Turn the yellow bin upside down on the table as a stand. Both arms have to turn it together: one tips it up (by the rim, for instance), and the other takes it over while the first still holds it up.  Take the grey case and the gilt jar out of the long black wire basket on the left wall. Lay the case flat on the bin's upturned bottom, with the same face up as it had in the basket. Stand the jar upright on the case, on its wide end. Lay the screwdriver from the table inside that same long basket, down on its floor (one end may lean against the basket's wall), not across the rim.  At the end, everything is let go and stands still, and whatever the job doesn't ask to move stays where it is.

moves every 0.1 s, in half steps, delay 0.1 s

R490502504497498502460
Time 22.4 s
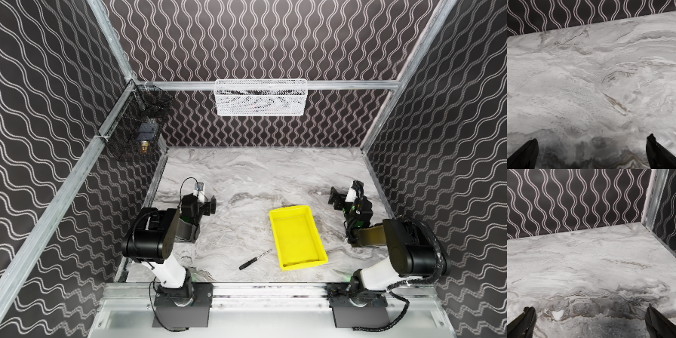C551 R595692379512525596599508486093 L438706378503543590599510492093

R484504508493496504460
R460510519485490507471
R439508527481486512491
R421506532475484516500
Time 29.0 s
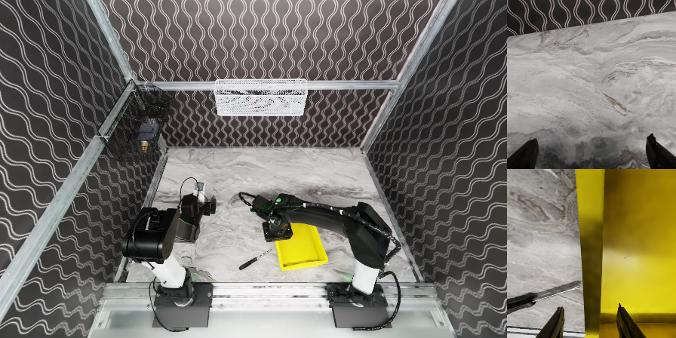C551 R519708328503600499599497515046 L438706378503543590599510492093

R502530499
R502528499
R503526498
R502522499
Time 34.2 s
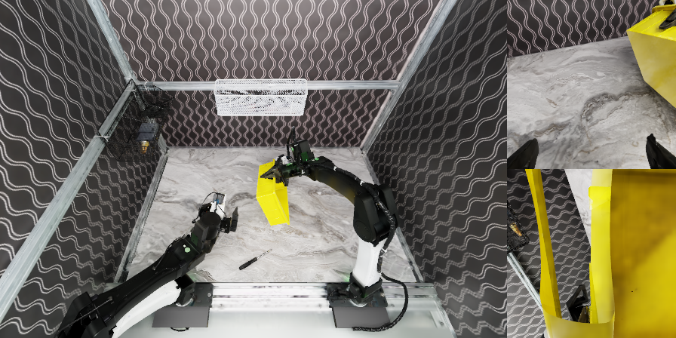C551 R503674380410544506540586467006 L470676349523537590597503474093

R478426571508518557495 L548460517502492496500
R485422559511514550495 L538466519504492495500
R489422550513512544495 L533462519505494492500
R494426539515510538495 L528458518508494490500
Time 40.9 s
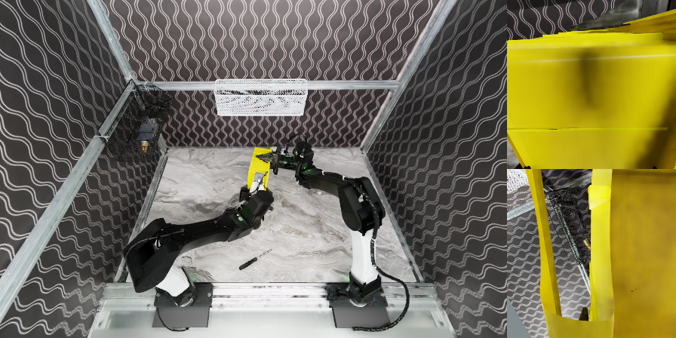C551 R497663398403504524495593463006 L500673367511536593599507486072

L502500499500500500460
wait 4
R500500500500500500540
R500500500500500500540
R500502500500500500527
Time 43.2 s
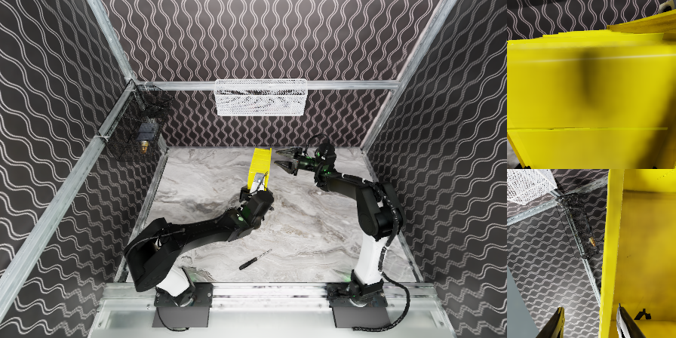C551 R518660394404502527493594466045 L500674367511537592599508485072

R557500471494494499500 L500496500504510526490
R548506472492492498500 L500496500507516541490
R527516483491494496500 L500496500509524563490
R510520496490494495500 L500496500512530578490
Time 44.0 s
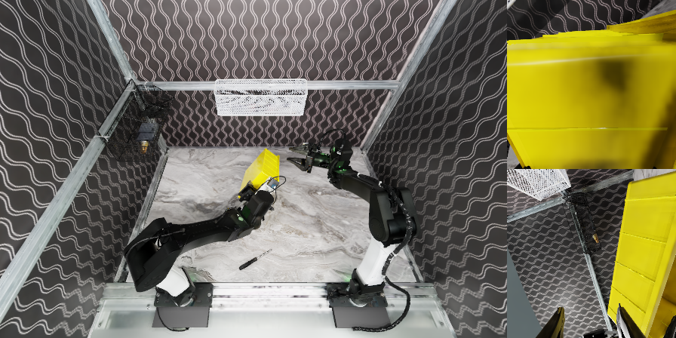C551 R529652394404503527495596471045 L500673368511537592575558468072

R485562559487506473500 L500496500514538600490
R482584557482506471500 L498496501514538597490
R476592548480504468500 L500496500512534587490
R473592543481502467500 L500496500512530578490
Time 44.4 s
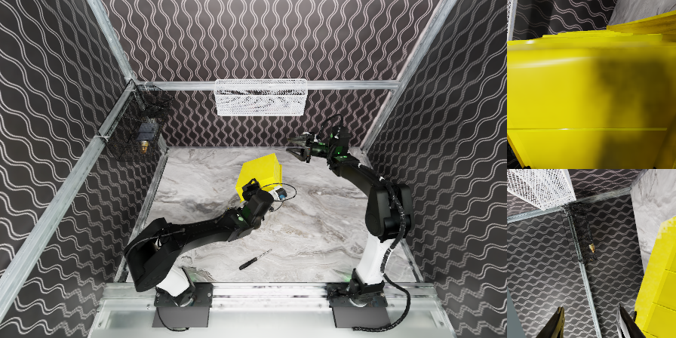C551 R528650403405511530503597476045 L500673368511538592532586461072

R471588537484500463500 L489502502508526554490
R473586532484500460500 L479508504508522535490
R473586524483496459500 L459522507507524522490
R474588519483494459500 L445526511507528515490
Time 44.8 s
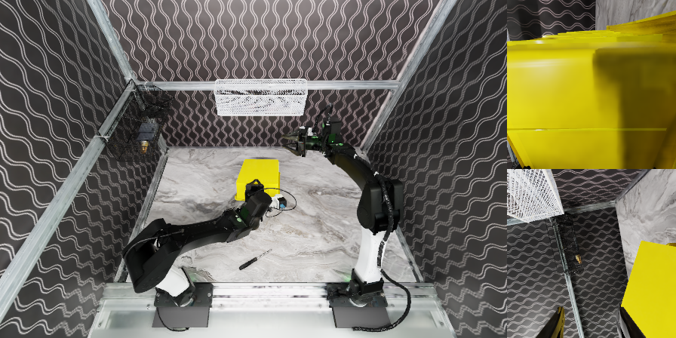C551 R524652410408524532518596479045 L499675367513539591501592461072

R475598509480492458500 L456530513508526509490
R476608499479490456500 L478530509511526502490
R475626483478486455500 L504536507510520496490
R476636473477484453500 L515544505510516494490
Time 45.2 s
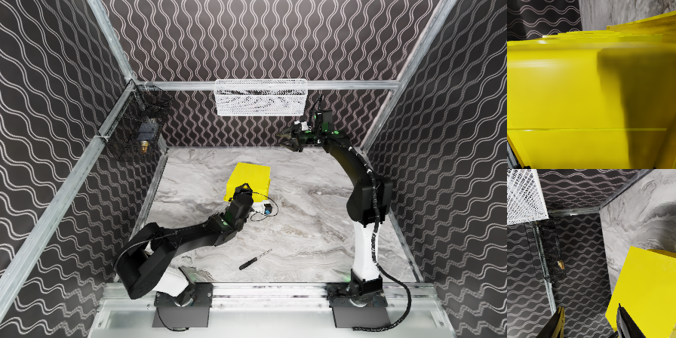C551 R521654415413538531534592483045 L489683368517541590490591460072

R478652457478482455500 L517542508507510493490
R479656452478480457500 L510536508507506493490
R484644453479482463500 L505518508508504490490
R488638458481484470500 L503514505506502494490
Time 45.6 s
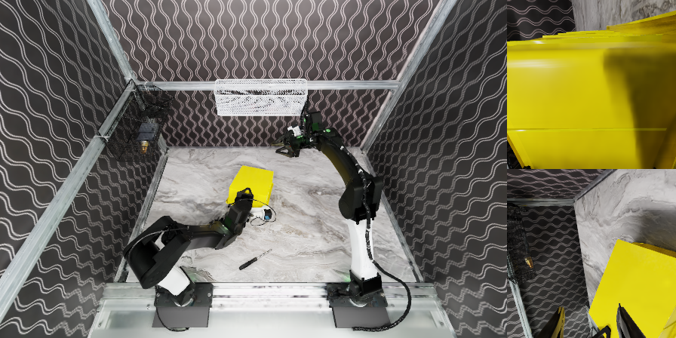C551 R517665411419554524552584486045 L490690368522539589488592463072

R493628462481488474500 L502512503504502495490
R494620464481490477500 L502512503
R493602467483490480500 L499512503
R492584469486492485500 L499510503
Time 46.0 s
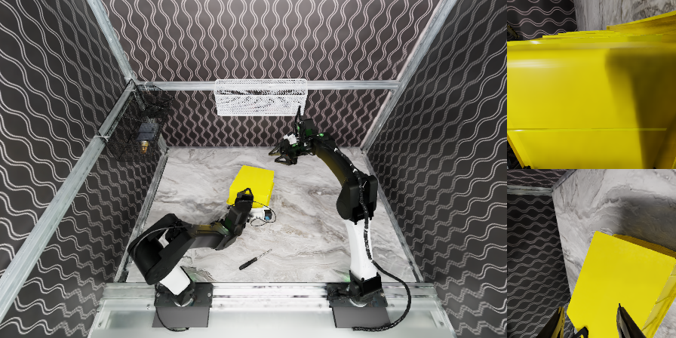C551 R516675407424562519561578488045 L491691369523537590490593464072

R495580470484492486500 L498510501
R495578470483494487500 L498510501
R496564474486494490500 L498510501
R493566471485494491500 L498510501
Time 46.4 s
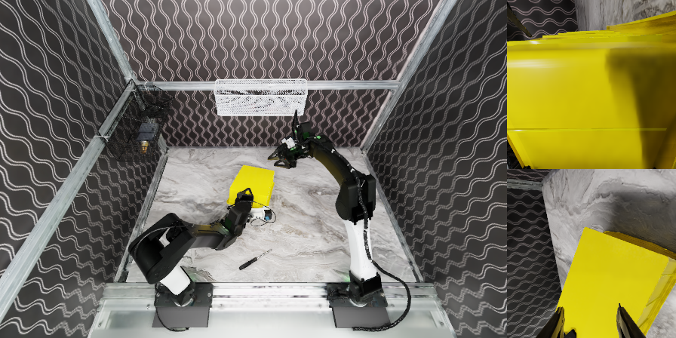C551 R516680405426565517565576489045 L491692369523537590490593465072

R493566471485492491500 L498508501
R494556475487494491500 L500506500
R495550477489494493500 L500506500
R496548479486496492500 L499506498
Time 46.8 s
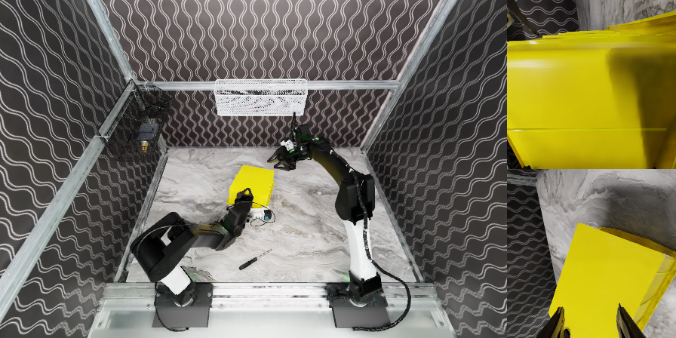C551 R516683404427567516566574490045 L490692369523536591491593466072

R496546479485496495500 L499506498
R496544479485498495500 L501504497
R496544479485498495500 L501504497
R497542481485498495500 L501504497
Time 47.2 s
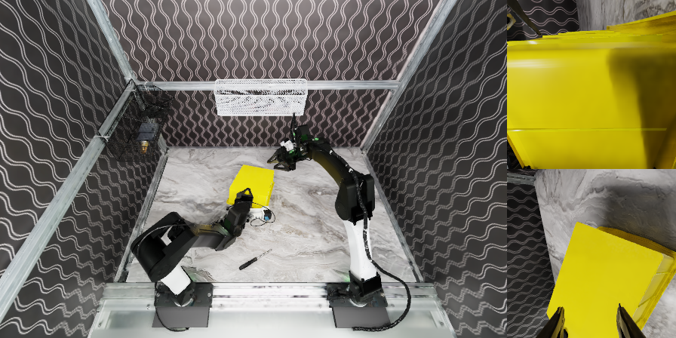C551 R515684404428567515567574490045 L490692369523535591491593466072

R498532485488498496500 L499504498
R500526493491498496500 L501504497
R501522494493500497500 L501504497
R502510499 L499504498
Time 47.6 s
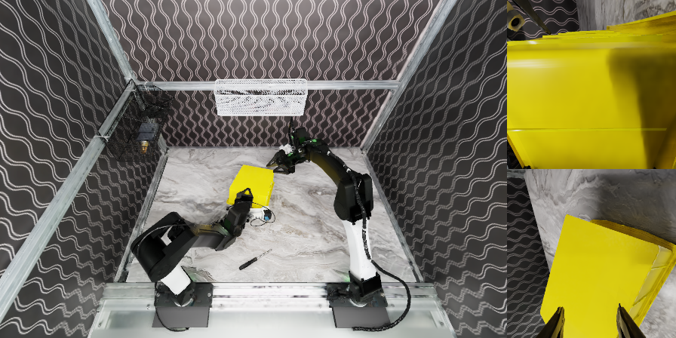C551 R515688401429569511568572487045 L490692369523535591491593466072

L499504498
R499494503 L501504497
R499494503 L499504498
R499494503 L499504498
R499494503 L499504498
R498494501 L499504498
R498494501 L499504498
R498494501
R498494501 L499504498
R498494501 L499504498
R501494502501500502460 L499504498498500501522
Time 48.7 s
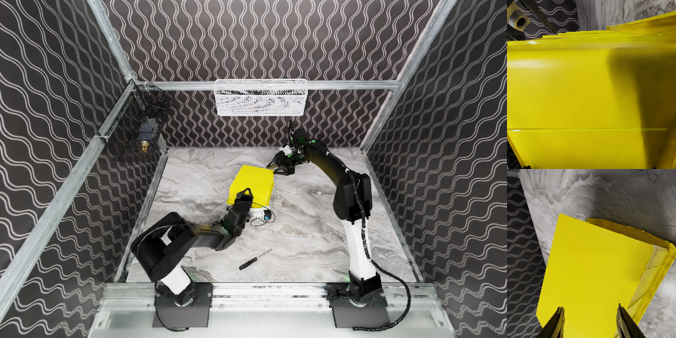C551 R515689401429570510569571486045 L490692369523535591491593466072

R501494502501500502460 L499504498498500501522
R501494502501500502477 L499504498498500501518
R501494502 L501496502
R499494503 L500490504
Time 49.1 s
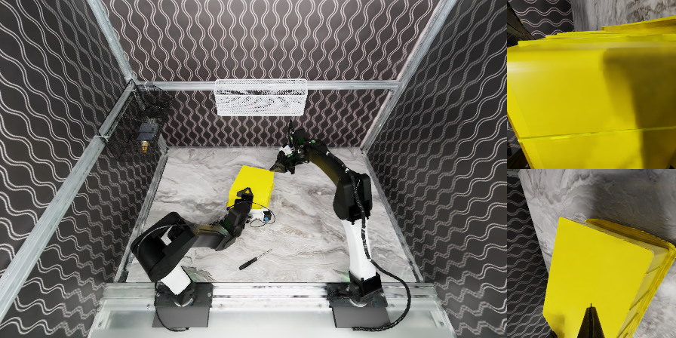C551 R515689401429570510569571486000 L490694368523538589490592463092

R501496502 L500490504
R501496502 L502490503
R492502503 L501496502
R484506505 L501500502
R463520509 L499516498502500499500
R443536515 L498530497
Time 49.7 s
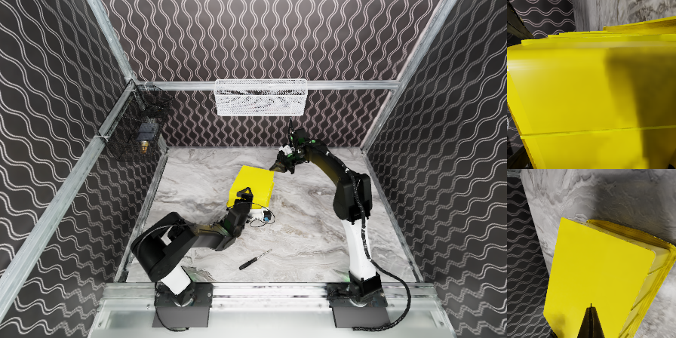C551 R514689402429570511568572487000 L490694368524537590491593464092

R431558518 L498542494498500501500
R431576518495502496500 L500544496
R449578516495504496500 L502540496499498498500
R466570517496506498500 L504536495
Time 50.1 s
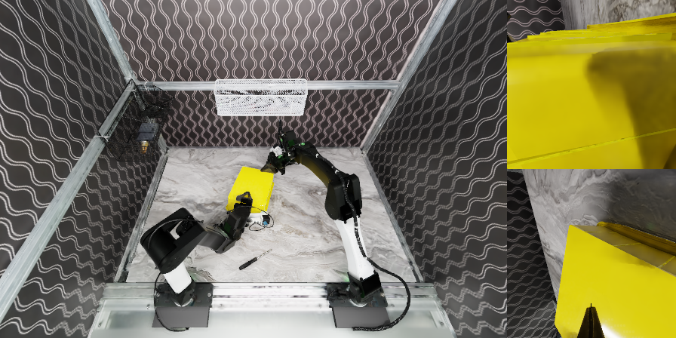C551 R504694403428569509568573489000 L489701367523540589488592461092

R484560515499506498500 L504528495
R494558513 L502524496502498496500
R499560506 L502512499
R501564502494502494500
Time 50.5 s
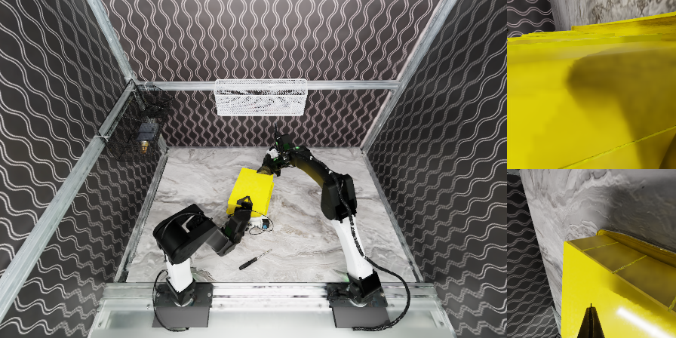C551 R500698405427568511567573489000 L489707366523542588488591460092

R502554499494502494500 L502496499
R502548499495502496500 L501498494
R502540499495502496500 L495500477
R502538499495502496500 L490502461
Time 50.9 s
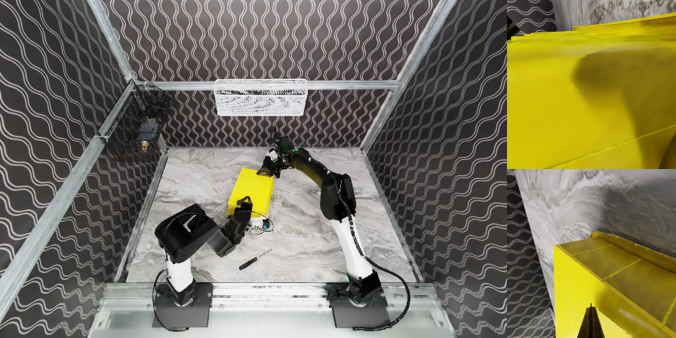C551 R500701405428568511567573489000 L489707365523540589489591461092

R502536496495502496500 L483496444
R502536496495502496500 L481480436
R502534496495502496500 L480456439
R502526496495502496500 L481436448502494496500
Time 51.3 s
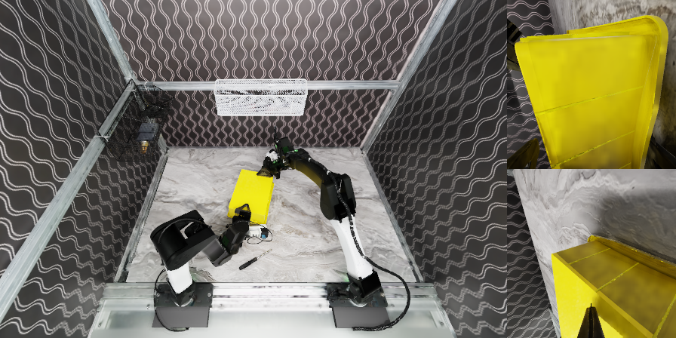C551 R500703405428568511567573489000 L488707356525541588488591461092

R501518497 L481448467499494498500
R506500494 L478456488490488499500
R510482494 L475466506481484503500
R525452491 L480454539476478492500
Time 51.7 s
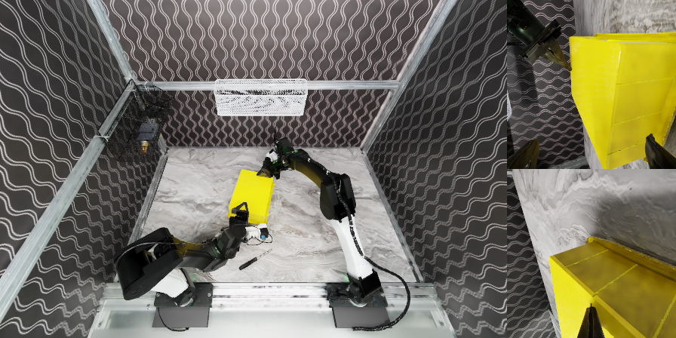C551 R500703405428568512567573488000 L487694352526535590496593464092

R541422490 L484442567474474481500
R564408493 L477460569471474480500
R579396497 L477476557469480482500
R589390498508498505500 L480488543470484483500
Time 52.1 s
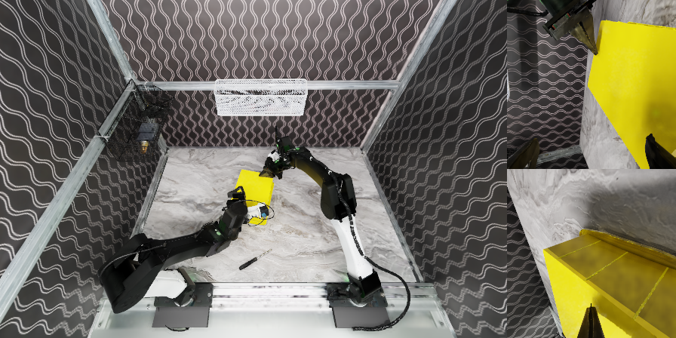C551 R505702403431572508570569483000 L485681363518538591514590460092

R589380495511496507500 L478486540472484482500
R583378490513492509500 L477482538474484481500
R580384485513490509500 L474476540477484479500
R556398483513490509500 L481486526480490484500
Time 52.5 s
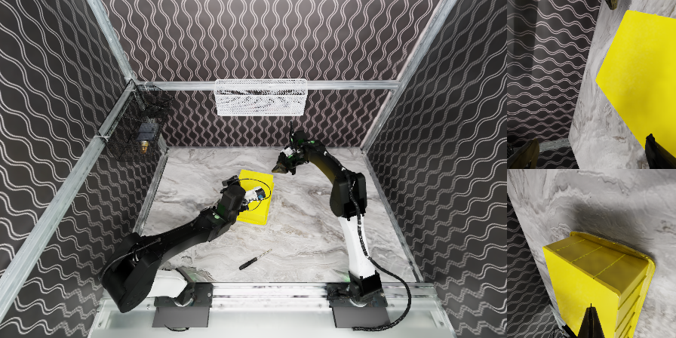C551 R520696405432573509571568481000 L481675371513544589529584454092

R558398482513492509500 L478484526480490484500
R563394484514492510500 L472476527479488482500
R568388483514492510500 L466466536480484480500
R561390487514492510500 L460454535481482477500
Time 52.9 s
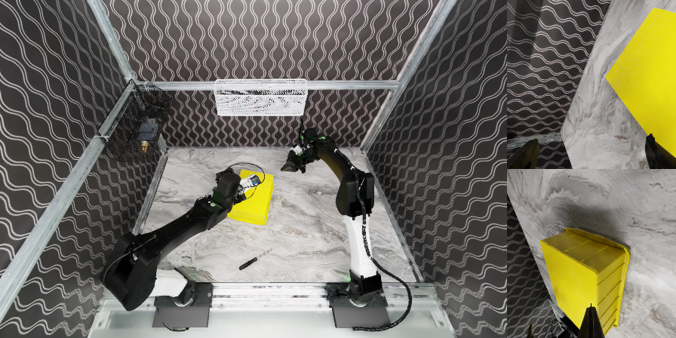C551 R530692404432573507571568480000 L477669377511547587541578453092

R549396488514492510500 L459458528478482473500
R531408482514492510500 L459466521478484476500
R515428479508492509500 L456466516479482475500
R503436479508492509500 L454464513478482473500
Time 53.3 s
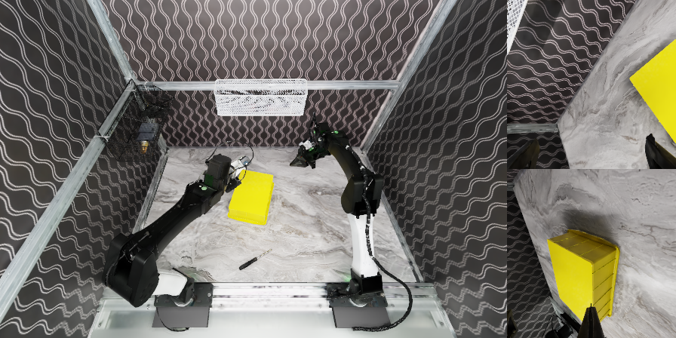C551 R538686405432573509571569482000 L469658384508549587557569456092

R501436483510494508500 L455466512479482475500
R500434488511496510500 L450460508478482473500
R500434488511496510500 L450460503478482473500
R501434490511496510500 L452466499479484475500
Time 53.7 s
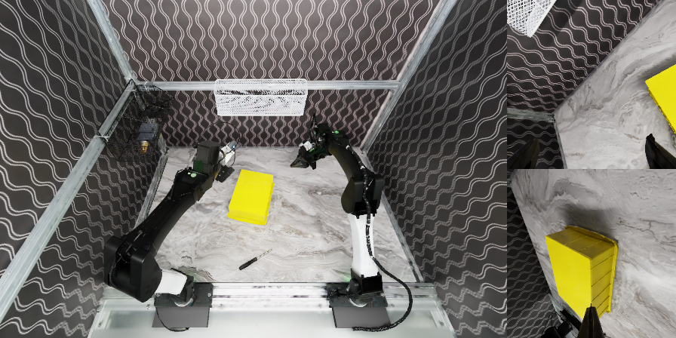C551 R539686404432573508571568482000 L461649388505552585571558460092

R499438491511496507500 L449466494480482472500
R498450494510496505500 L446466489479482471500
R501470497507498503500 L450472489480482472500
R502494499 L449468483482482471500
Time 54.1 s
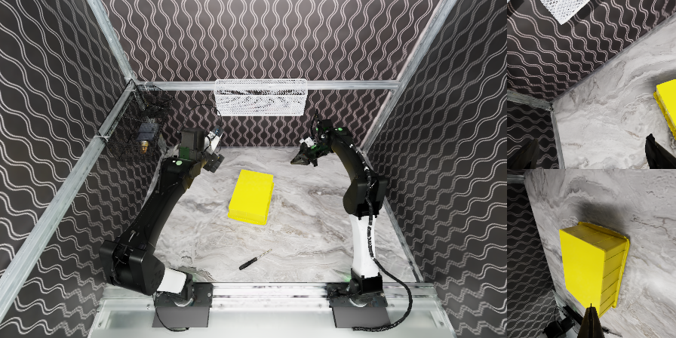C551 R538678403429570510569572487000 L452640390503555584582546467092

R503510501 L447470477481480470500
R504514502 L453478478483484473500
R501514502 L448476471483482470500
R501512502 L447480465481480467500
